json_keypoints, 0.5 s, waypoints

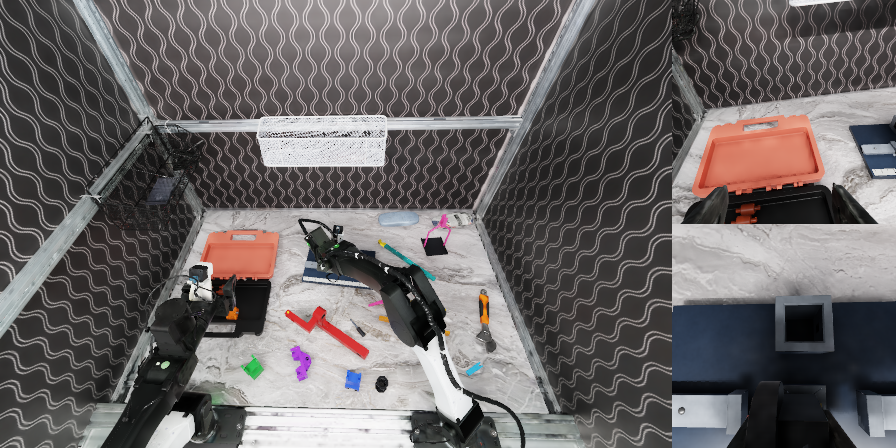R 455 -10 61, 55 -4 -83, -11 -99 -3, 39. L 294 285 224, 98 -6 -20, -8 -99 -8, 69. Camera -82 -44 870, 66 4 -75, 3 -100 -3
{"right": {"points": [388.3, -5.6, 160.3, 458.2, 19.1, 61.4, 451.6, -39.5, 59.7]}, "left": {"points": [176.7, 292.0, 248.4, 290.7, 240.6, 220.5, 297.4, 329.4, 227.5]}}

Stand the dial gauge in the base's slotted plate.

{"right": {"points": [387.8, -25.5, 161.7, 451.8, 2.7, 63.7, 455.4, -16.9, 62.5]}, "left": {"points": [176.7, 291.8, 248.4, 290.6, 240.2, 220.5, 297.4, 329.3, 227.6]}}
